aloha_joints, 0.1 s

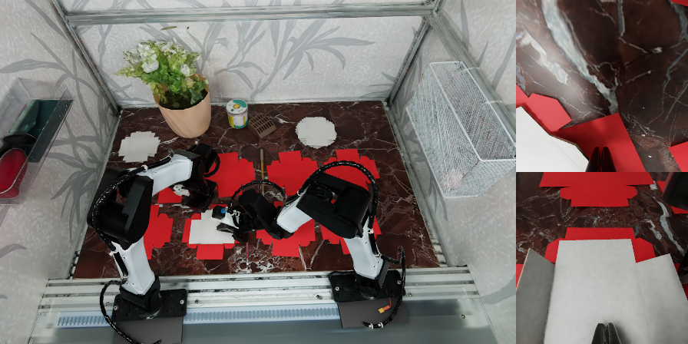R joints 54 117 45 37 -23 -15, 212 108 16, 12 84 -54, 99 -14 0, 2. L joints -25 108 68 -50 5 -87, 286 150 28, -6 -7 -100, 88 -47 -2, 0. Camera -154 3 903, 54 -3 -84, -8 -100 -2
[-0.437, 1.887, 1.190, -0.877, 0.091, -1.524, 0.00, 0.939, 2.046, 0.794, 0.638, -0.401, -0.266, 0.02]

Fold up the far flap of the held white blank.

[-0.436, 1.848, 1.191, -0.985, 0.148, -1.521, 0.00, 0.936, 2.071, 0.789, 0.577, -0.393, -0.265, 0.01]
